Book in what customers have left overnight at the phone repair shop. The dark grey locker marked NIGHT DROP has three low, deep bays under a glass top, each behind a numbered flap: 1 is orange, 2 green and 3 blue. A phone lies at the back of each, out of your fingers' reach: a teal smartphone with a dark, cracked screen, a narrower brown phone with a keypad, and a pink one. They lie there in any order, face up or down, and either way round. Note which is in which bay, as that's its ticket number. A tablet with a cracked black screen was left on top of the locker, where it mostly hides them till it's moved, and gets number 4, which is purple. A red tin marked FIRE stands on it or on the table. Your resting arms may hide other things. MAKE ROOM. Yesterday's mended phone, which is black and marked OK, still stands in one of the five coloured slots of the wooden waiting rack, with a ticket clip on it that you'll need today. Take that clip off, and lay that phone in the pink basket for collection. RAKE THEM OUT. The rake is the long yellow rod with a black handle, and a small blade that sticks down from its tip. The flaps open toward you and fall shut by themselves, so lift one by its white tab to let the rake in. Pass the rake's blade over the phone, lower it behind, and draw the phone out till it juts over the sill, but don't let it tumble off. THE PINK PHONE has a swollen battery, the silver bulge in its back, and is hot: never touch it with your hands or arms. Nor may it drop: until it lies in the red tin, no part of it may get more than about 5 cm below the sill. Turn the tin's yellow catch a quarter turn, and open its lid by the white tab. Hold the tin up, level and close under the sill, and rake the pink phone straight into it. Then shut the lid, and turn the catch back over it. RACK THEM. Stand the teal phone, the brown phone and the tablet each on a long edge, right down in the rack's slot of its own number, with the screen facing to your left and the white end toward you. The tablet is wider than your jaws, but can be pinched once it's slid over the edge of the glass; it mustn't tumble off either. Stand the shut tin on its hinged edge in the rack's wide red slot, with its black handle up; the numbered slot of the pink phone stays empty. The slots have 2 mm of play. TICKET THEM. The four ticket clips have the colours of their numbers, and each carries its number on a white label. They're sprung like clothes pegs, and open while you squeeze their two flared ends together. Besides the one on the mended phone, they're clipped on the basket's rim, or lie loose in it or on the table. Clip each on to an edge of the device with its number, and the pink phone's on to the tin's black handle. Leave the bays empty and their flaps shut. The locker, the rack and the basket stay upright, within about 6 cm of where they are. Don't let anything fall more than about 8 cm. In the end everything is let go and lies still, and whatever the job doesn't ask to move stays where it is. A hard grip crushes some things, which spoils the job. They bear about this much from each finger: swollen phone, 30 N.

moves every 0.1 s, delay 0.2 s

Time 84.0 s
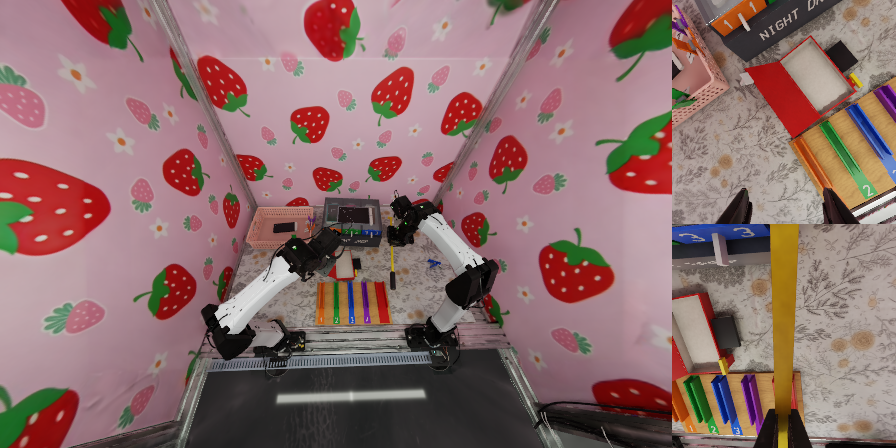C551 R562671365485598515598517488009 L494658337508588547582521447048

R455505508498507512492 L523497492519494506500
R463504510499505511492 L517500496515495505500
R461504513500506512492 L514502500517494503500
R458504516501506514492 L514503500519495501500
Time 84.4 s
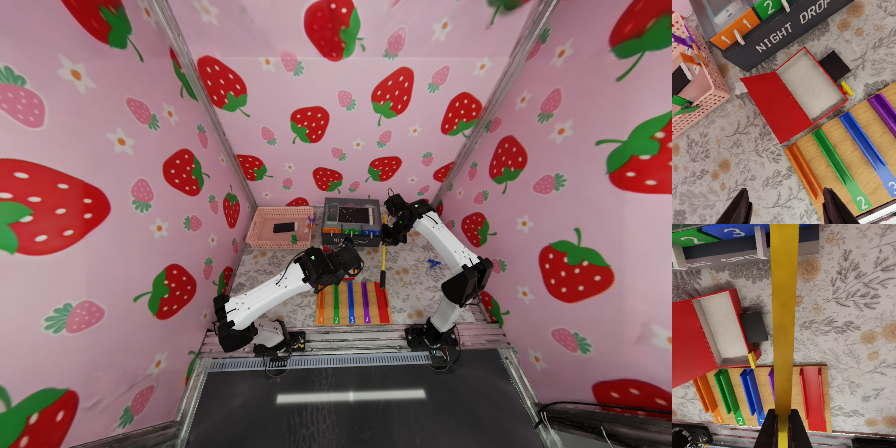C551 R552670364478597513596524483009 L502658332504582557581530450048

R451505518501506516492 L519506496520497500500
R457505516501505514492 L517504498517497500500
R461505517500505513492 L514502503516496498500
R466504516500504512492 L511501504515496498500
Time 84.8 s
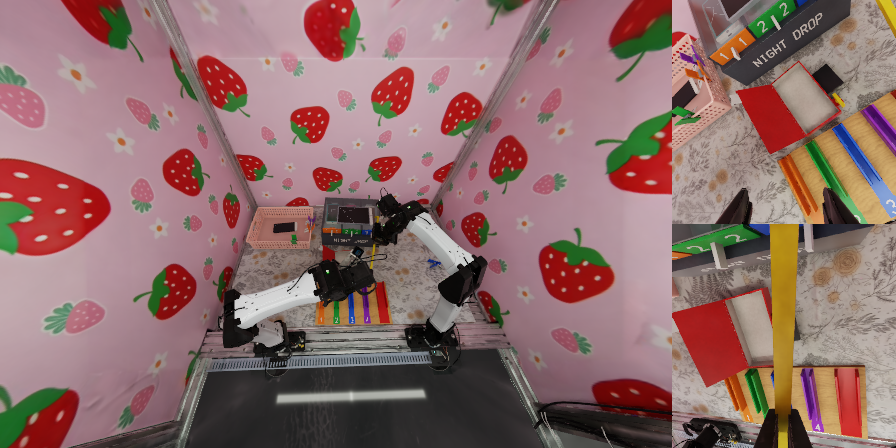C551 R541670365469594514592534478009 L508661329505575566580537453048

R467503516500503511492 L510502502514497498500
R470504514500502510492 L509501502513498499500
R473503513500502509492 L507501503512498499500
R477504512500501508492 L505500503510498500500
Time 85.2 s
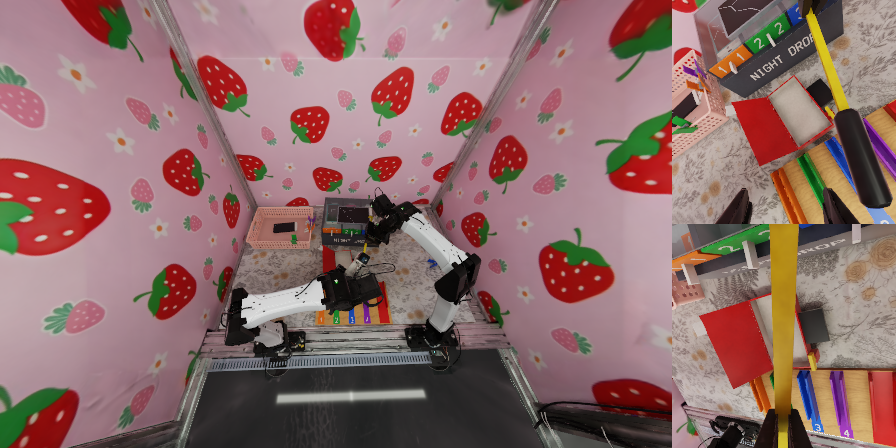C551 R534670367462591514588541475009 L513663328507568573581538456048

R479504512501501507492 L503500503510497500500
R480504512501501507492 L503500503509497500500
R480504512501500507492 L502501503509498501500
R481505511500500506492 L502501503509498501500
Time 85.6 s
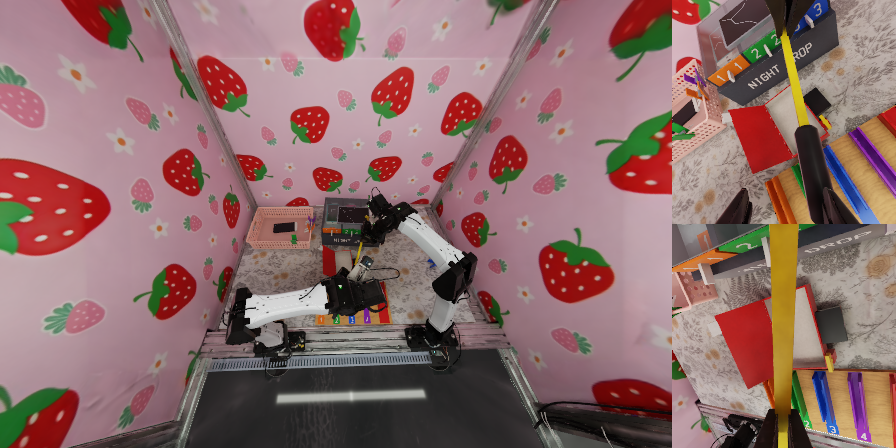C551 R530670368458590515585544473009 L516663328509565576582539458048

R483505511500500505492 L500500503508498501500
R486505510501500505492 L498500503507498501500
R488504509501500504492 L497499504506497502500
R490504509501499504492 L496499504506497502500
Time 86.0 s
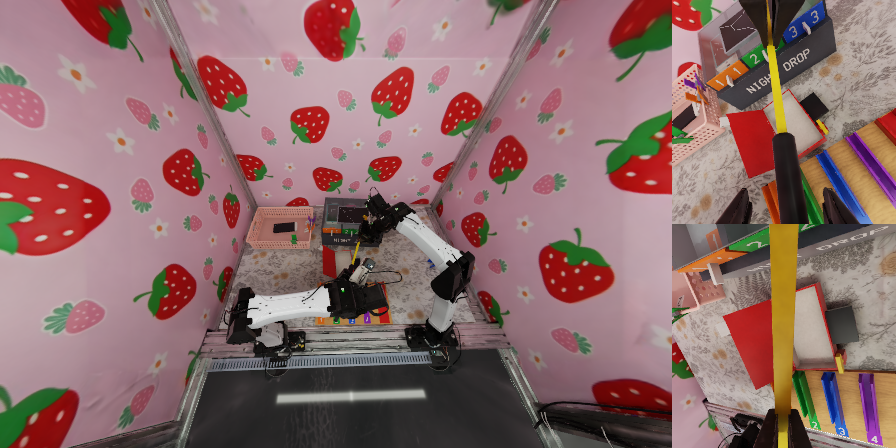C551 R528670369456589515584546472009 L517664327510562578582539458048

R491505508501499503492 L496499504505498502500
R491505508501499503492 L495498503505498502500
R493505507 L496499503505498502500
R495505505 L496499502503499501500
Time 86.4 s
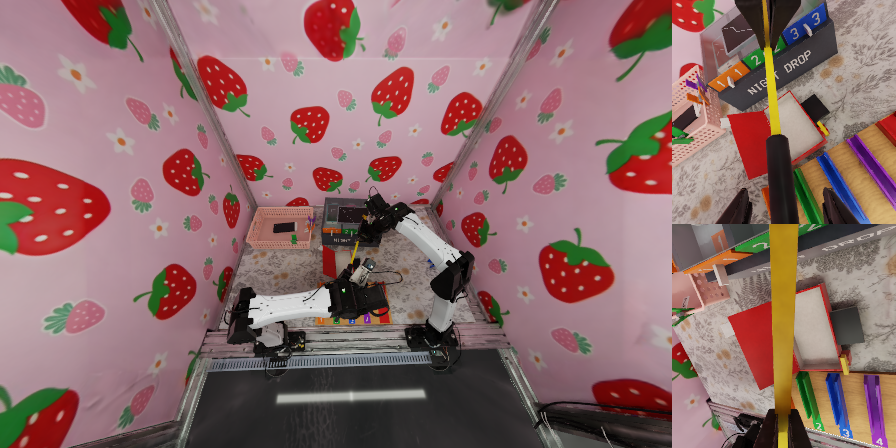C551 R527670369455588515583548472009 L517664328508561579582540460048

R497503503 L497499501
R499502501 L498500501
hold
R501501499
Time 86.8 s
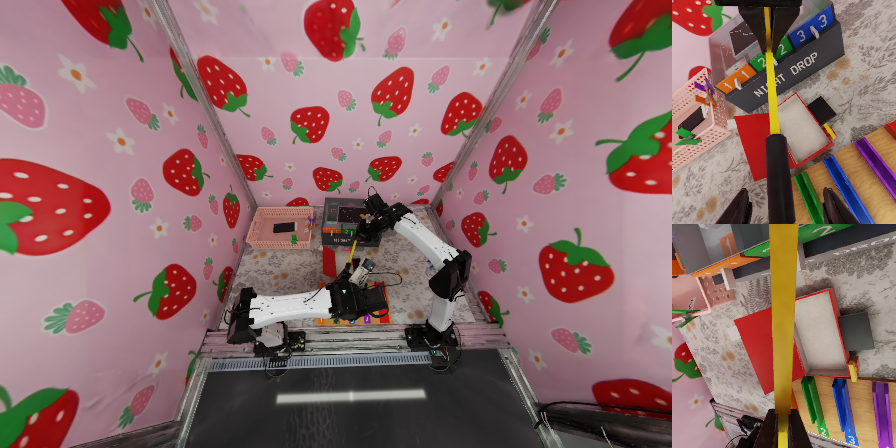C551 R525671371453587516582550473009 L516664328507559581582543462048

R501501499
R501501499
R501501499
R501501499
R501501499
R501501499
R501501499
R501501499 L498507506499496502500
R501501499 L496513512498493504500
R501501499 L496515513498493505500
L497517514498493506500
L499515512498494505500
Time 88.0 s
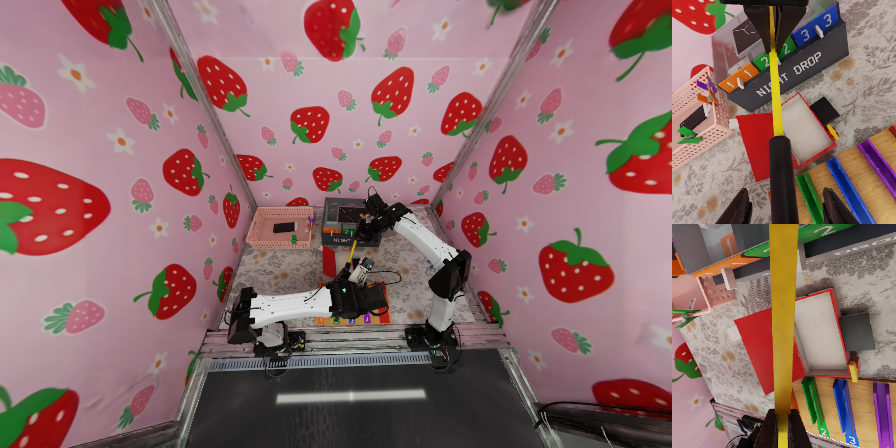C551 R525671371453587516582550473009 L515665331503559581583544465048

L499513511498494504500
L500511508499495503500
L501508507499496503500
L501507508499496502500
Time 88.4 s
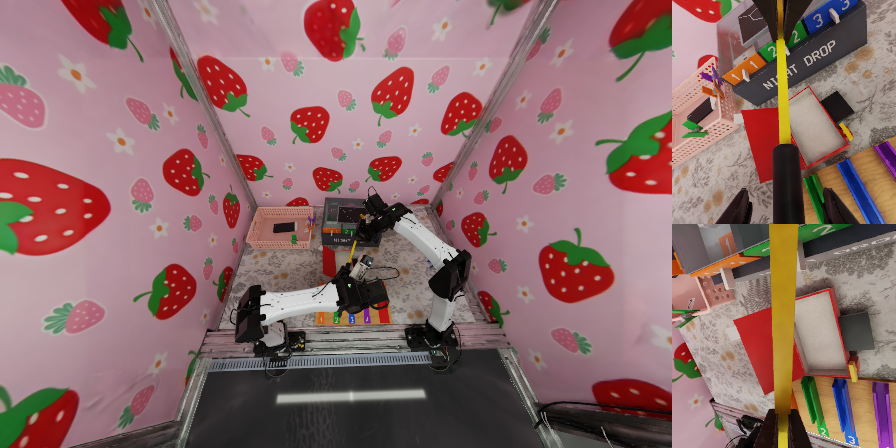C551 R525671371453587515583549473009 L514669334496560580582547468048

L500507509499495503500
L501507510499495503500
L502505507499496502500
L502503506499497501500
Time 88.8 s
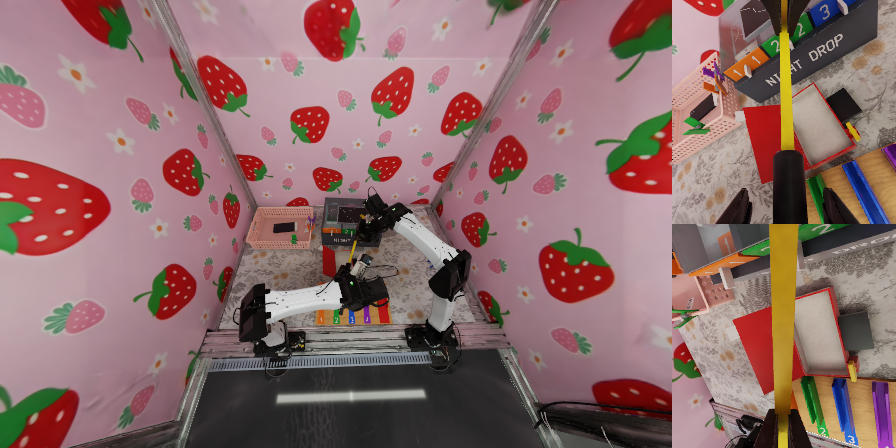C551 R525671371453587515583549473009 L513671335492560579582549470048

L502502505
L503501505
L503501504
L504501503
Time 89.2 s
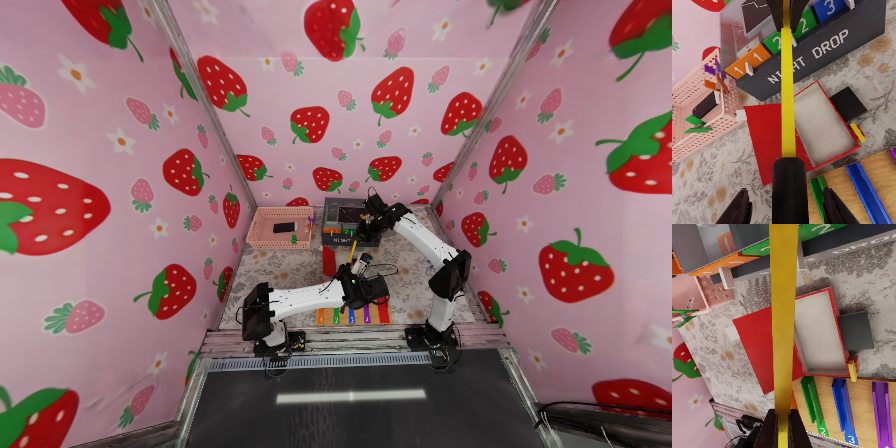C551 R525671371453587515583549473009 L513672336491561579582550472048

L504501502
L504502502499499500460
L504502502499499500460
L503502502500499500472
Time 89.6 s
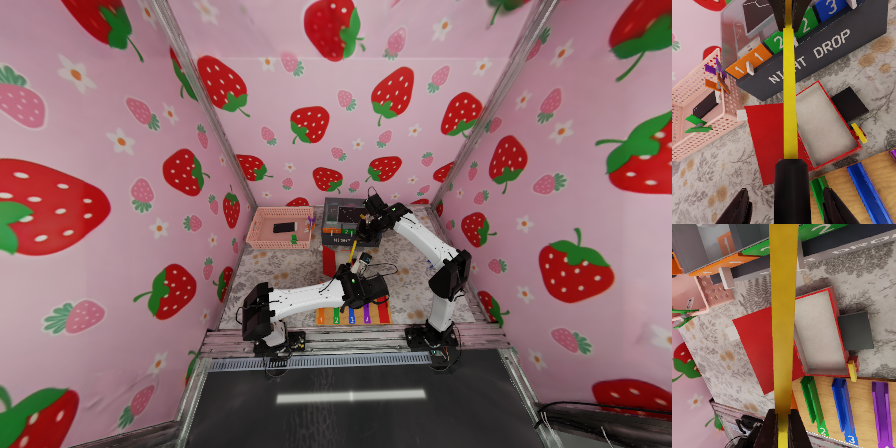C551 R525671371453587515583549473009 L513672337491561579582549472029

L502501502500499501482
L501501502500499501482
L501501502500499501482
hold
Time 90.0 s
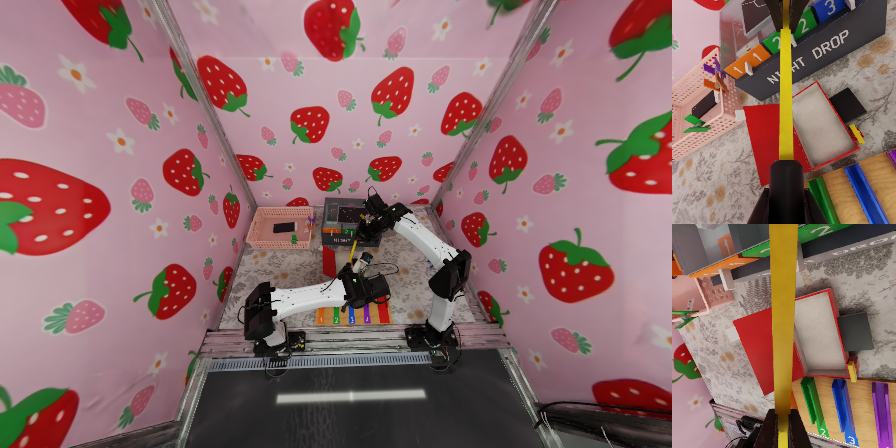C551 R525672371454587516583549473008 L514672337490561579583549472020

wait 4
R499500498
R499500498
R500500498
R500500498
R500500498
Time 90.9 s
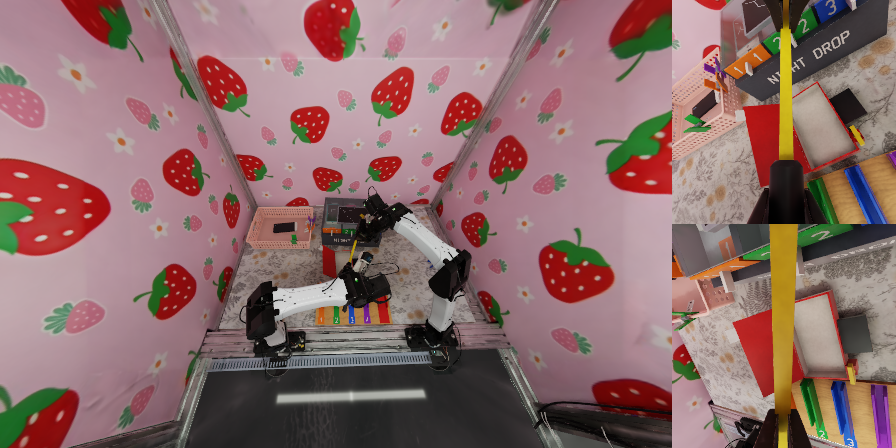C551 R525672371453587516583549473008 L514672337489561579583550473020

R500500498
R500500498
R500500498
R500499498499500501520
R499499498499500501520
R500499499499500500516
R501499504 L501497496
R502498507503501499500 L501496496
R501498508504501500500 L501496497
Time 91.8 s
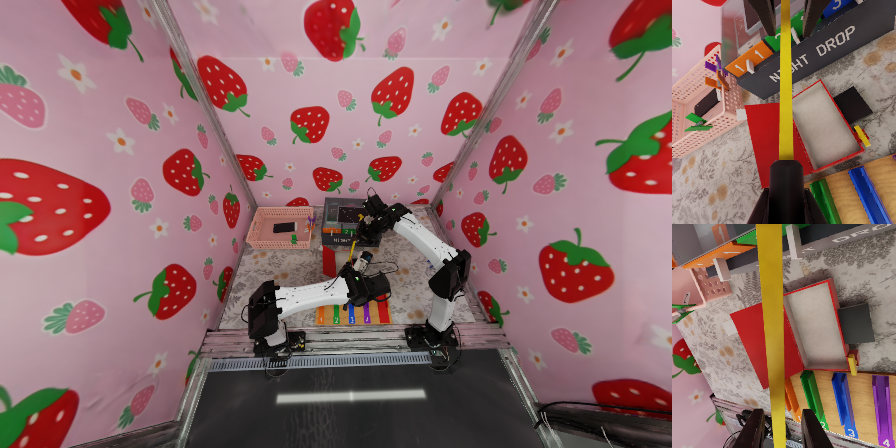C551 R525672369453587512583549472027 L514673338487561578582551474020

R507487505504501500500 L500496497
R514476503503501500500 L500496497
R519465500503500500500 L500496497
R523458497503500500500 L499496498
R518471503513493501473 L499500487499498492490
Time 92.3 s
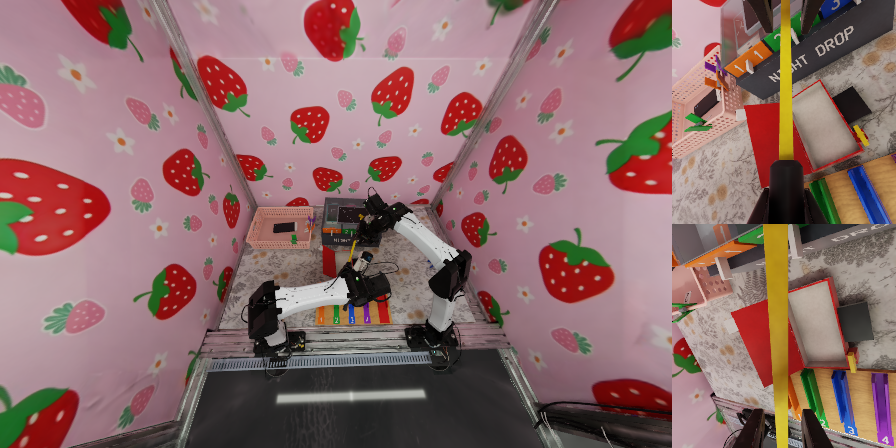C551 R526668369452587513582550472027 L514673338488561578582551473020

R510485507523485502473 L500505475497496486490
R503493514532480503488 L500511464495493482490
R497491524540477504500 L499515460494491480490
R493485534546477505500 L497518460493488480490
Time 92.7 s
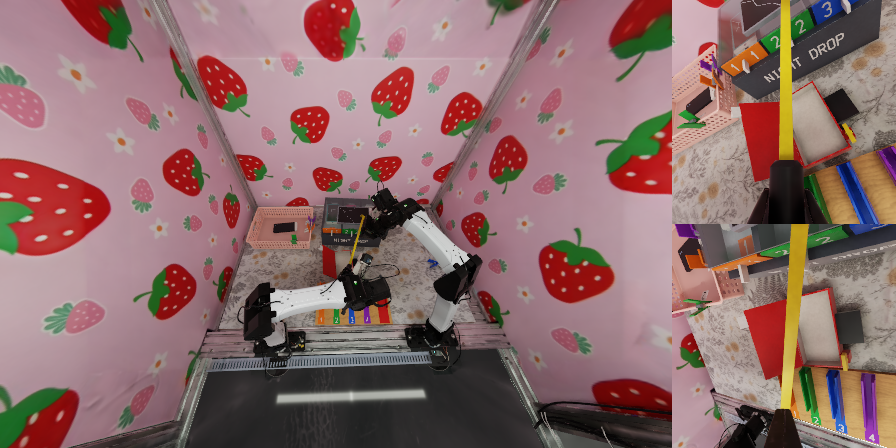C551 R530664368450584519584553486000 L515672332495562578587541473020

R491481538550478505500 L495518460492486480490
R490481538552479504500 L495518460491485480490
R490481539553480503500 L494519461491484480490
R490496538553482501500 L493530467491483482490
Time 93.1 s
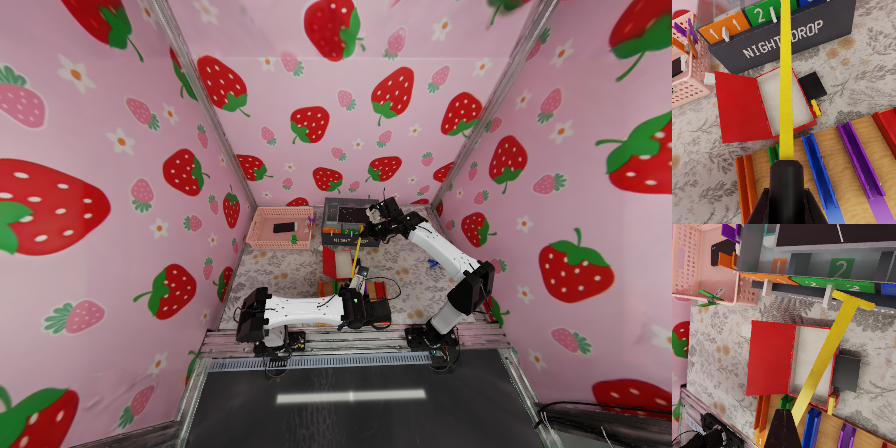C551 R529666374441573535581554524000 L517675318503568574595521477020

R491510538553485501500 L493540474492483483490
R492525533547488501500 L493545491494486488490
R493530531543491501500 L497543504496490492490
R492530533540493502500 L501533510498494494490
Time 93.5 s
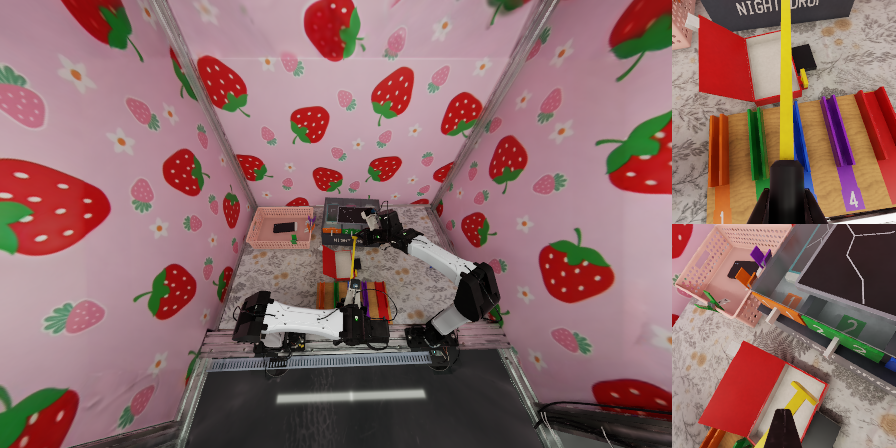C551 R527679379434558548574538555000 L515685309505572569599505488020

R493536531537494502500 L504525511499496495490
R495531527533496502500 L504517508499497497490
R497522524531497503500 L502513506
R497504521528498504500 L500510504
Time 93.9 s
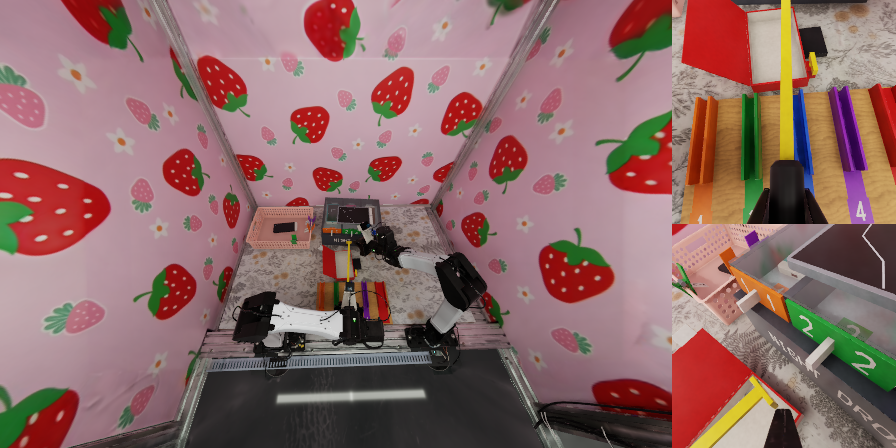C551 R525700384431546555569522569000 L515693311506573568600499492020

R498495519524499504500 L497510504
R500489515519500504500 L496509503500500503490
R501489511514500503500 L496509503500500504490
R503493508510501502500 L495509503500499504490
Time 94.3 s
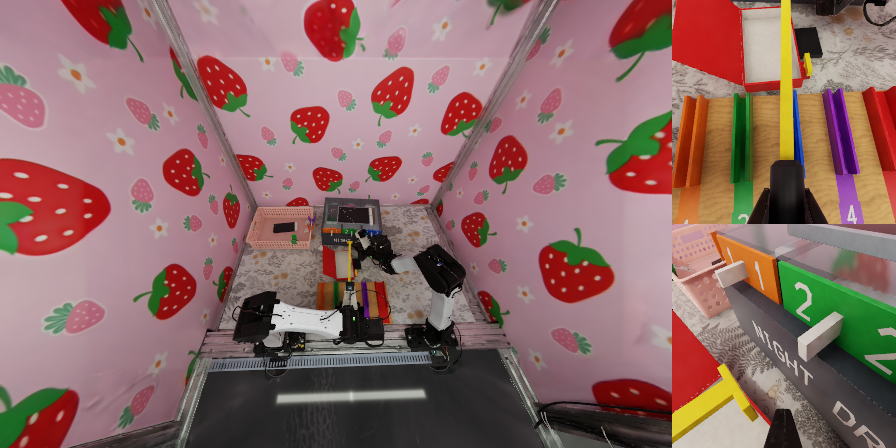C551 R524705387428534561567510574000 L516693311508573568600496493020

R505496506507501501500 L495508503500499504490
R505499505505501500500 L495507503500499504490
R506501504504501500500 L497507502500500503490
R505502503503501500500 L498505501
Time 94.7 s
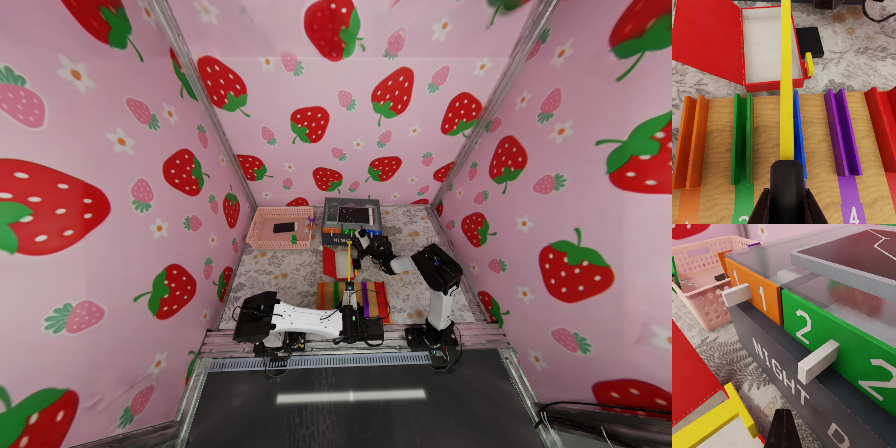C551 R523703389427529562566507574000 L516694312507573568600497493020

R505502503 L499503500
R504502502
R503500502
R501499501
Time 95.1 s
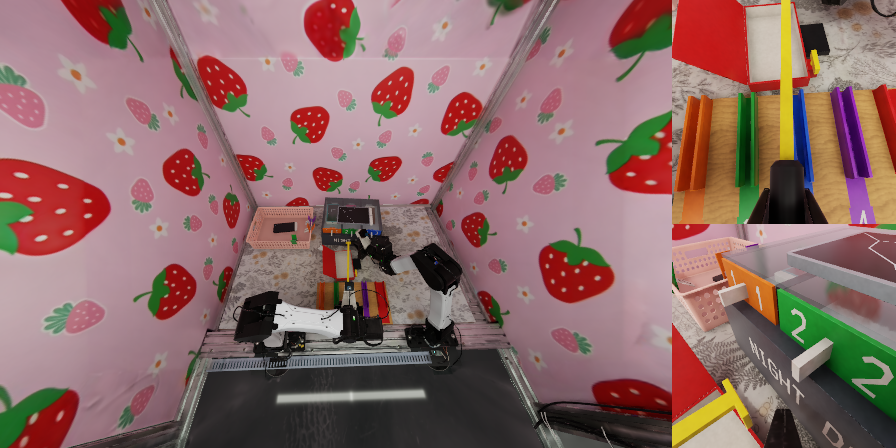C551 R524704389428528563567506574000 L515695312505573568600499493020

hold
hold
hold
hold
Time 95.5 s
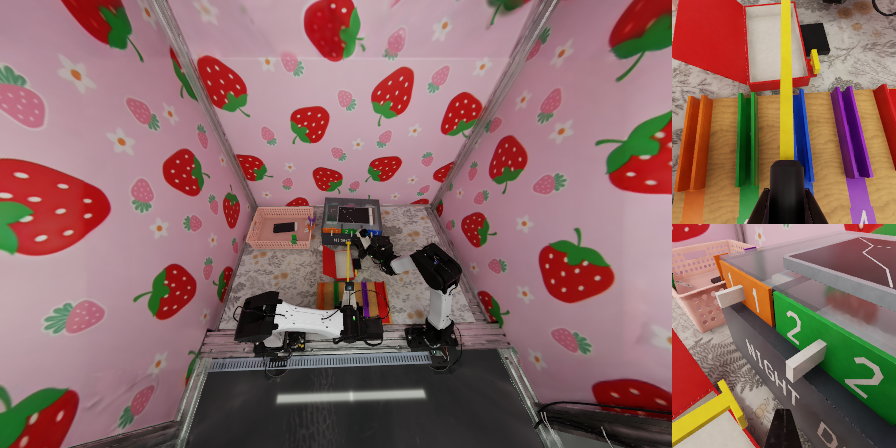C551 R524703390428527564567505574000 L515695312505573568600500493020

R498500506 L501499501
R496498513501501501500 L501499502
R494495515 L501498503
R493490514502500502500 L502497504
R495486510503500502500 L502497504
R497485507503500502500 L503496504
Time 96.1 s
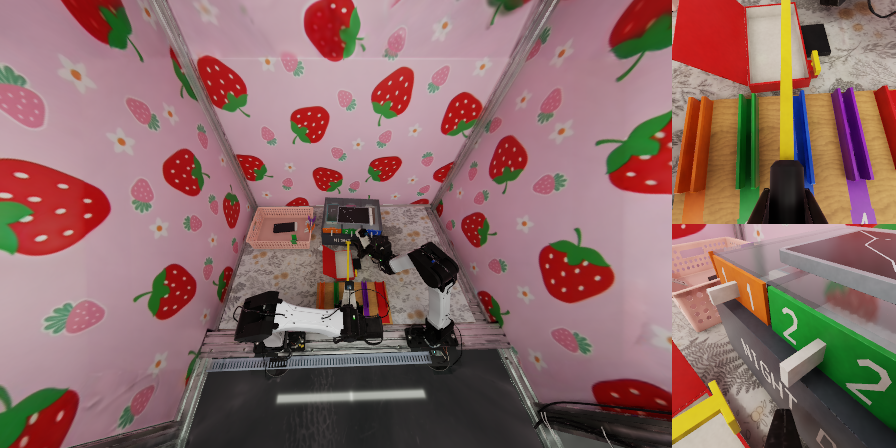C551 R523704392428527564567505574000 L515695313505573568600500493020

R498485505 L503496504
R498483504503500502500 L504495503
R498480503503500502500 L504495503
R498477502504500502500 L504494503
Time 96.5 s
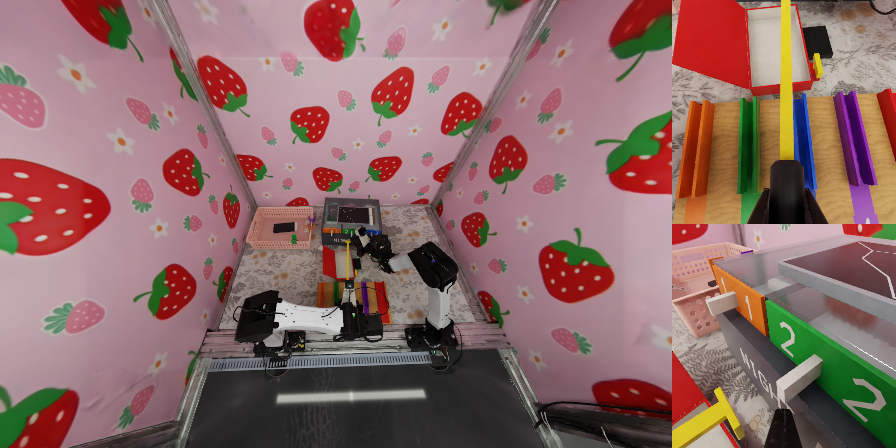C551 R523703392428526564567504574000 L515695314504573568600501493020

R498474501504500503500 L504494503
R498471499505500503500 L505494502
R498469497505500503500 L505494501
R498470496505499503500 L505494500
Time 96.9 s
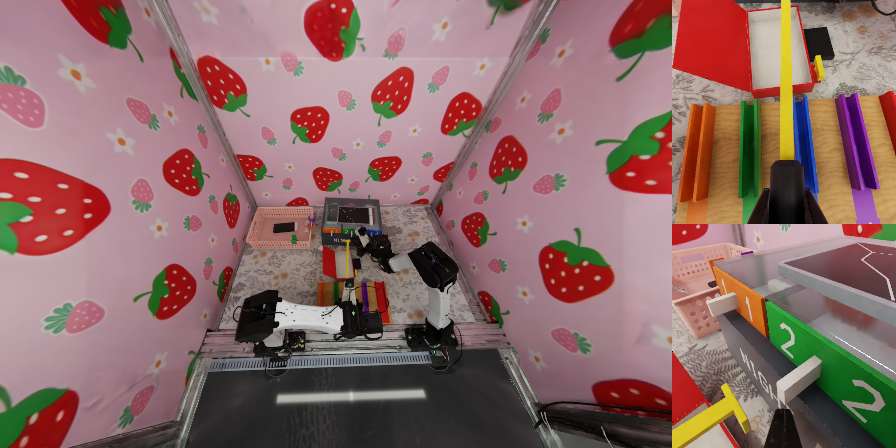C551 R523702393428525564567504574000 L515695315503573568600502493020

R499475497504500502500 L505494500
R499477497503500502500 L505494500
R498476497504500502500 L504494500
R498474497504500503500 L503495500
